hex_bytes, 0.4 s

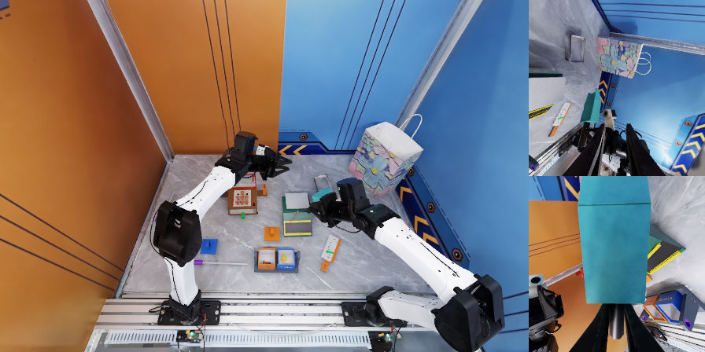R 175 675 421, -51 68 52, 30 71 -64, 18. L 79 584 543, 92 32 22, 27 -93 24, 27. Camera 879, 0 76 64, 100 0 0

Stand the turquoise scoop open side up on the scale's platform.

6285608E1AE267B7CDFFF80F7F580680C80E7FEB5D
